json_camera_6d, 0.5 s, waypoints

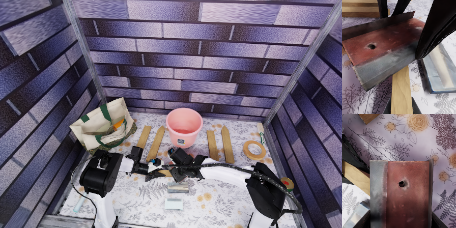R 36 298 853, -27 37 89, 80 -43 42, 62. L -42 323 886, 91 31 29, -2 71 -70, 18. Camera 885, 1 -70 -71
{"right": {"position": [0.036, 0.298, 0.853], "rotation": [-0.534, -0.826, 0.180, 0.802, -0.428, 0.417], "gripper": 0.062}, "left": {"position": [-0.042, 0.323, 0.886], "rotation": [0.419, -0.631, -0.653, -0.021, 0.712, -0.702], "gripper": 0.018}}

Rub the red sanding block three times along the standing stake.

{"right": {"position": [0.126, 0.313, 0.854], "rotation": [-0.571, -0.791, 0.219, 0.787, -0.451, 0.422], "gripper": 0.043}, "left": {"position": [-0.044, 0.326, 0.889], "rotation": [0.439, -0.632, -0.638, -0.024, 0.702, -0.712], "gripper": 0.000}}
